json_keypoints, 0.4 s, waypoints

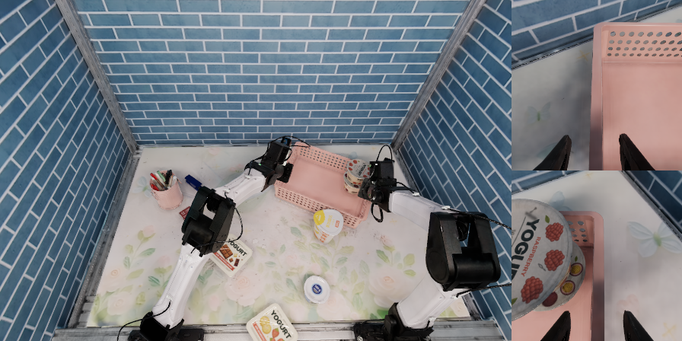R 436 -359 92, 60 -31 -74, -46 -89 0, 47. L 554 -49 86, 68 -35 -65, -46 -89 0, 47. Camera -115 77 874, 64 -2 -77, -2 -100 1
{"right": {"points": [363.6, -322.1, 179.8, 451.3, -329.6, 91.6, 420.6, -389.1, 91.6]}, "left": {"points": [472.9, -6.8, 164.1, 538.9, -78.6, 86.4, 569.7, -18.7, 86.4]}}

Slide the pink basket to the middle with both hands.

{"right": {"points": [362.2, -321.6, 167.1, 448.5, -330.1, 77.8, 417.5, -388.8, 78.1]}, "left": {"points": [471.9, -6.6, 155.3, 537.1, -78.2, 77.0, 568.0, -19.4, 77.1]}}
